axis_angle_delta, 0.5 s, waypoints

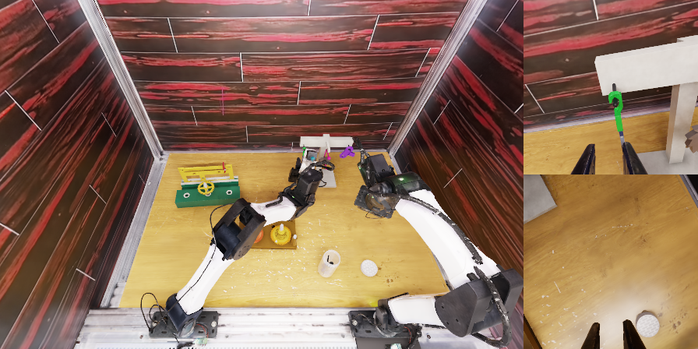R 292 -277 214, 37 -21 -90, -49 -87 0, 20. L 519 -88 178, 100 -2 -8, -4 -99 -17, 19. Camera -124 62 885, 63 0 -77, 0 -100 -1

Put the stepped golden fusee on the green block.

right position: -0.1 0.6 -0.2; rotation: 0.68 0.36 0.64 0.7; gripper: 2.0
left position: -3.7 2.2 2.2; rotation: -0.79 0.44 -0.43 14.4; gripper: 2.0
